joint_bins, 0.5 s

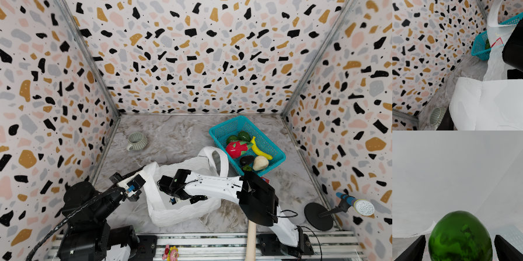R joints 69 130 102 -74 27 -39, 211 30 50, 36 -33 -87, 89 39 21, 84. L joints 10 18 37 -33 43 46, 188 223 302, 82 -54 -17, -53 -62 -59, 7. Camera -54 60 794, 64 -2 -77, -1 -100 1

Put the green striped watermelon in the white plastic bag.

128 127 127 129 128 128 207 128 128 128 128 128 128 0
